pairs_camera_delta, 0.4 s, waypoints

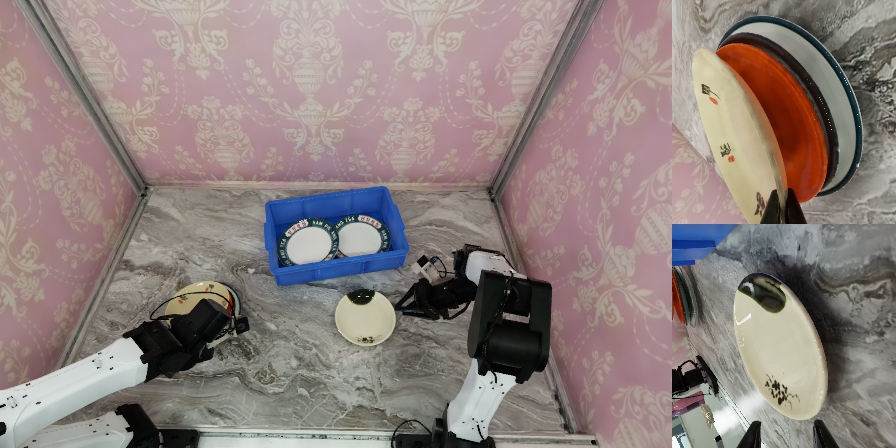R 161 202 884, -76 40 52, 65 49 57, 31. L -314 238 842, -22 3 97, 22 98 2, 4. Camera 886, -1 -62 -78

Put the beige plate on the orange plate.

R: position x=+0 y=+0 z=+0 rotation rx=-0.1 ry=-0.3 rz=+0.0 grip=-1 | L: position x=+3 y=-5 z=+0 rotation rx=+1.0 ry=+1.6 rz=-1.3 grip=-4
